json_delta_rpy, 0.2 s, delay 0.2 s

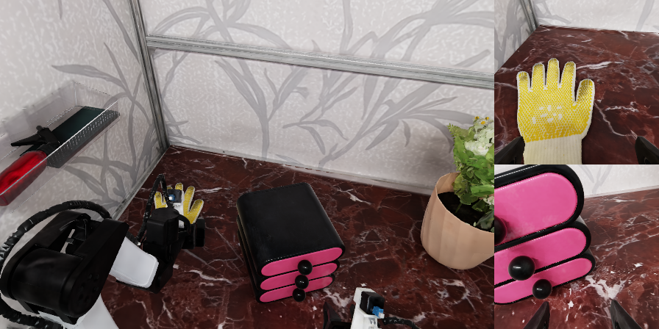R 235 -75 89, 89 33 -31, 27 -94 -21, 53. L 374 339 75, 88 20 -43, 21 -98 -2, 94. Camera -110 29 760, 72 20 -66, 27 -96 0

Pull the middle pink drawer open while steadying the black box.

{"right": {"position": {"x": -5.1, "y": 9.9, "z": -1.2}, "rotation": {"roll": 0.5, "pitch": 0.2, "yaw": 1.7}}}
